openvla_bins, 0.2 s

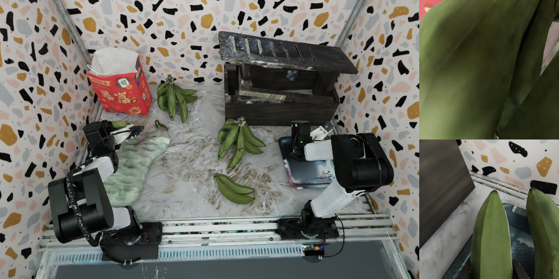R 441 4 951, 68 -17 72, 56 74 -36, 35. L -394 -41 884, -31 -48 82, 12 84 53, 60. Camera 851, 0 -56 -83

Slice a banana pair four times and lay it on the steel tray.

128 128 128 128 128 128 76 127 128 128 128 128 128 150
